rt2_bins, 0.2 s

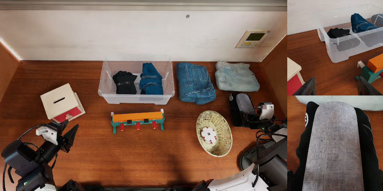R 362 -569 74, 78 4 -62, 6 -100 1, 88. L 250 265 219, 88 -39 -27, -40 -92 1, 45. Camera 60 -15 820, 47 -1 -88, 0 -100 1

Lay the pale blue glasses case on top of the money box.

0 128 128 128 128 128 128 23 128 128 128 128 128 128 133
